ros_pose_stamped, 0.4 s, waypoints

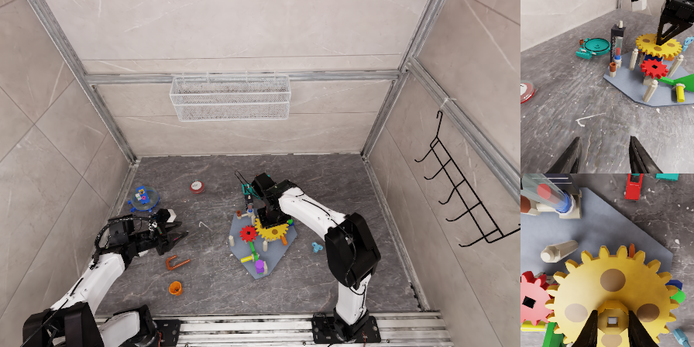R 326 -93 95, 17 5 -98, 30 -96 1, 28. L 283 220 136, 53 -73 -43, -81 -59 0, 41. Camera -104 -50 896, 64 0 -77, -2 -100 -1
right_pose: {position: {x: 0.3258, y: -0.0925, z: 0.0948}, orientation: {x: -0.985, y: -0.150, z: -0.089, w: 0.009}}
right_gripper: {position: 0.0277}
left_pose: {position: {x: 0.2826, y: 0.2200, z: 0.1358}, orientation: {x: 0.755, y: -0.383, z: 0.475, w: 0.242}}
left_gripper: {position: 0.0411}

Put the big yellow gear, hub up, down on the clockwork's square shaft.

right_pose: {position: {x: 0.3262, y: -0.0924, z: 0.0859}, orientation: {x: -0.984, y: -0.150, z: -0.092, w: 0.007}}
right_gripper: {position: 0.0174}
left_pose: {position: {x: 0.2825, y: 0.2199, z: 0.1357}, orientation: {x: 0.755, y: -0.383, z: 0.474, w: 0.242}}
left_gripper: {position: 0.0402}
